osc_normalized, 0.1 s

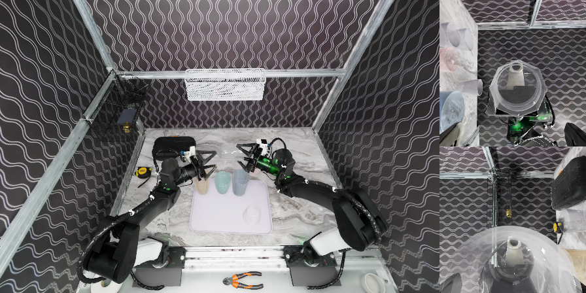R 348 -22 264, 49 87 1, 1 1 -100, 83. L 312 86 259, 50 -87 0, 0 0 100, 93. Camera -123 58 881, 63 0 -77, -1 -100 -1

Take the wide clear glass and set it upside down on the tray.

[0.006, 0.003, -0.011, 0.002, 0.011, 0.000, -0.69, 0.000, 0.000, 0.000, 0.000, 0.000, 0.000, -1.00]
